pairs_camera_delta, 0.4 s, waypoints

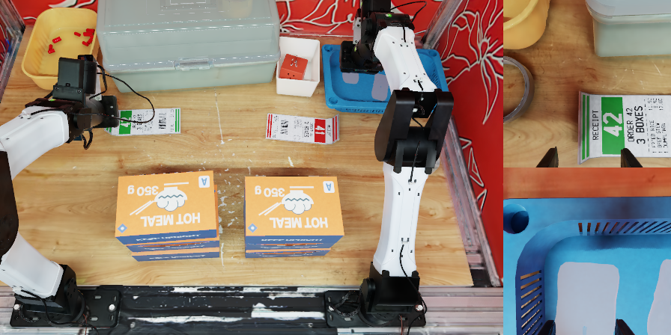R 253 -254 1026, -3 6 100, 100 6 2, 38. L -337 -128 916, -10 -17 98, 99 -6 9, 42. Camera 852, 5 -47 -88

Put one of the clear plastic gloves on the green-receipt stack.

R: position x=+1 y=+1 z=+3 rotation rx=-0.3 ry=+0.4 rz=+0.4 grip=-11 | L: position x=+0 y=+0 z=+0 rotation rx=-0.1 ry=+0.0 rz=+0.0 grip=-1
